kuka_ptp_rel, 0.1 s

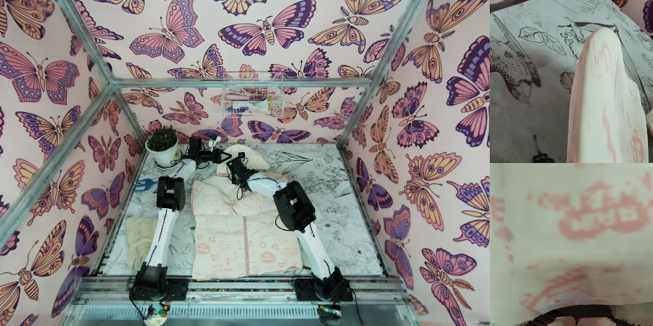R joints 39 136 103 -19 24 26, 504 2 41, 69 3 -73, 6 -100 1, 22. L joints -6 166 140 -5 68 -9, 618 80 60, 22 -95 -20, -74 -30 61, 75. Camera -106 -17 909, 62 1 -79, 0 -100 0

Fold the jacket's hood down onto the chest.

R: PTP_REL {A1 0.20, A2 -0.63, A3 -0.37, A4 -0.62, A5 0.38, A6 0.34}
R: GRIP(29.9)
L: PTP_REL {A1 -0.19, A2 -3.18, A3 -4.57, A4 0.69, A5 -1.04, A6 6.08}
L: GRIP(74.1)
